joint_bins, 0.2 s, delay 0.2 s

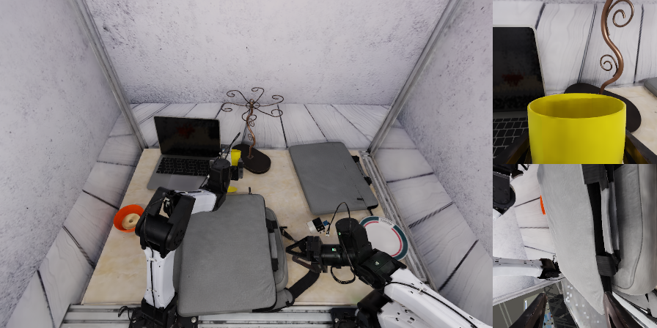R joints 32 45 22 -15 -41 66, 151 -84 154, 18 87 -45, -11 -44 -89, 53. L joints -23 116 65 36 -14 -5, 537 127 152, 96 -14 -24, -14 -99 2, 78. Camera -128 63 876, 66 0 -75, 0 -100 1

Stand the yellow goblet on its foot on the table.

128 128 128 128 128 128 149 128 128 129 128 128 128 218
